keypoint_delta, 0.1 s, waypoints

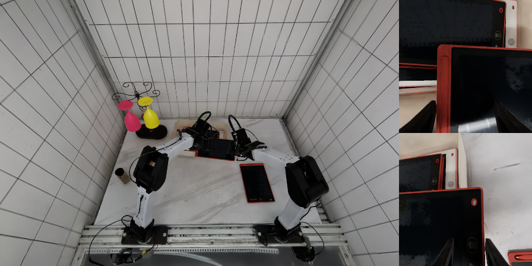R 183 794 529, -13 82 56, 96 25 -14, 37. L 6 796 552, 18 89 41, 98 -15 -11, 68. Camera 892, -1 77 63, 100 1 0

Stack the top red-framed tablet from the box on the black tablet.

R512496492489499495488502500 L489498493520487492534502500
